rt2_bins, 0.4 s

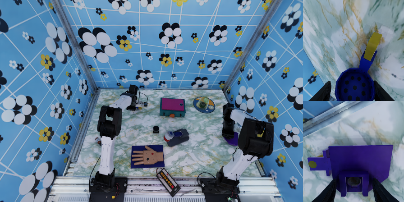R 295 -448 36, -9 -37 -93, -92 39 -7, 58. L 541 223 41, 48 9 -87, -87 10 -48, 65. Camera -119 67 883, 64 0 -77, 1 -100 0

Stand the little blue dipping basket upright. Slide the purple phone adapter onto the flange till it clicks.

0 128 128 128 128 128 128 145 128 128 128 128 128 127 122
